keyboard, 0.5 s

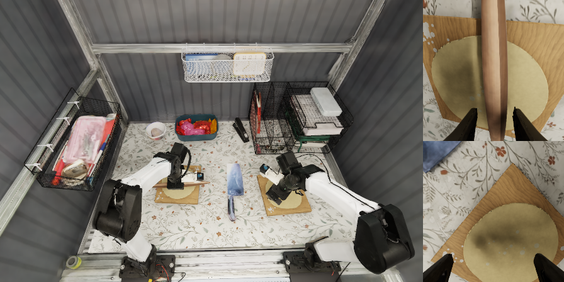R 277 803 385, -9 96 26, 68 -13 72, 88. L -157 820 428, -2 98 20, 2 20 -98, 40. Camera 882, -1 77 63, 100 1 0

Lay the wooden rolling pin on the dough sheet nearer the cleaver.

L> f2 k1
